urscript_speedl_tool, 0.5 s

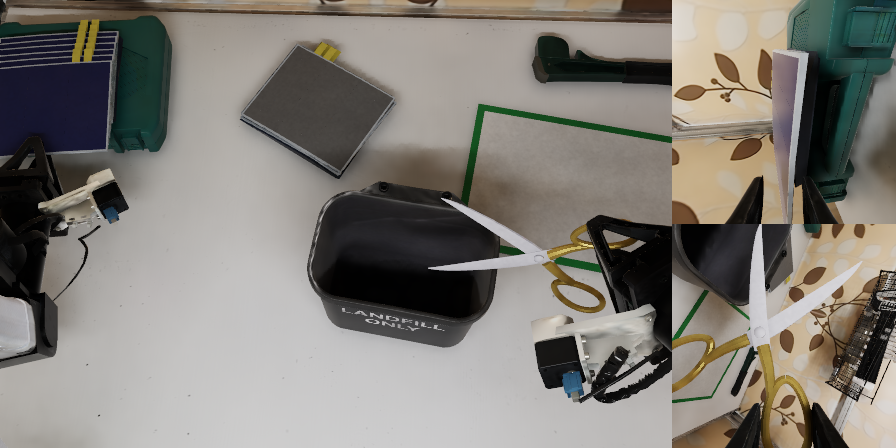R 204 606 235, -36 51 78, -36 -85 39, 35. L -397 813 442, -6 15 99, 1 99 -15, 28. Camera 908, -4 92 39, 100 4 0

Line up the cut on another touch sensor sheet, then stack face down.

speedl(in_tool([0.000, 0.000, 0.000, 0.00, 0.00, 0.00]), a=5) # right
rq_move(255) # right
speedl(in_tool([0.000, 0.001, -0.001, 0.00, 0.00, 0.00]), a=5) # left
rq_move(177) # left
